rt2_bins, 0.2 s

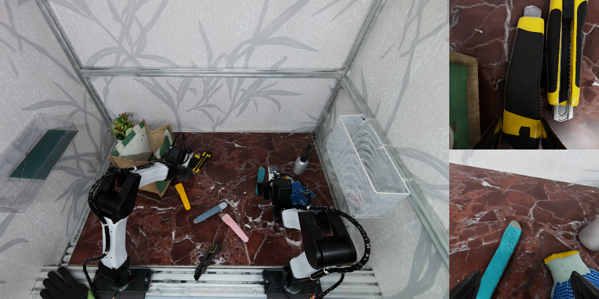R 383 -270 81, 87 0 -48, 7 -99 13, 95. L 467 138 21, 51 -11 -85, -35 -93 -9, 40. Camera -120 -62 929, 63 0 -78, 1 -100 0

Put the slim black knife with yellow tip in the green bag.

0 128 128 128 128 128 128 0 127 126 140 127 128 128 178
